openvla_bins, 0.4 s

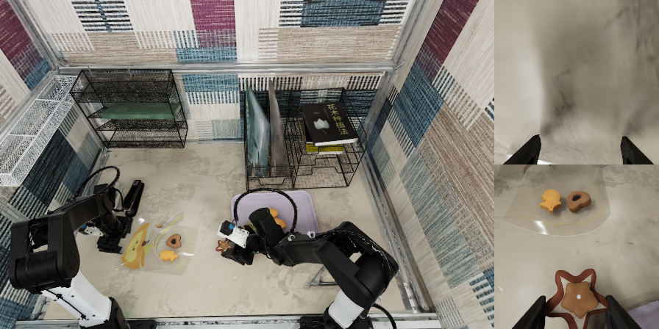R -62 265 878, -80 25 54, 22 -72 66, 52. L -427 264 941, -1 64 77, 11 -77 63, 70. Camera 909, -2 -63 -77

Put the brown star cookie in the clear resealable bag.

102 143 119 130 119 125 31 128 128 128 128 128 128 193
